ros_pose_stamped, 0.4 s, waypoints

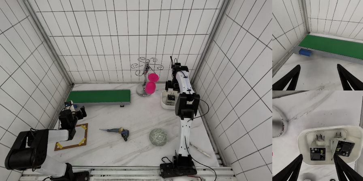R 491 -389 131, 18 -5 -98, -27 -96 0, 78. L 408 325 111, 93 13 -35, 16 -98 7, 94. Camera -135 -68 860, 67 -4 -74, -9 -100 -2
right_pose: {position: {x: 0.4912, y: -0.3892, z: 0.1311}, orientation: {x: 0.986, y: -0.134, z: 0.095, w: 0.013}}
right_gripper: {position: 0.0780}
left_pose: {position: {x: 0.4077, y: 0.3247, z: 0.1114}, orientation: {x: -0.817, y: -0.086, z: -0.570, w: 0.019}}
left_gripper: {position: 0.0936}

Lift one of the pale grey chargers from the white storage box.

right_pose: {position: {x: 0.4840, y: -0.3873, z: 0.0775}, orientation: {x: 0.990, y: -0.141, z: 0.026, w: 0.004}}
right_gripper: {position: 0.0771}
